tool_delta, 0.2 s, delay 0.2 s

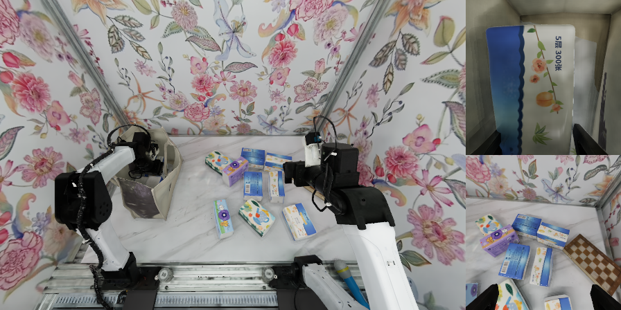R 216 457 333, -8 60 80, 100 0 10, 94. L -388 706 477, -7 97 25, 100 9 -5, 69. Camera 793, 0 77 64, 100 0 0

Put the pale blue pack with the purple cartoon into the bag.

R500500500500500500501 L492499462501494496501
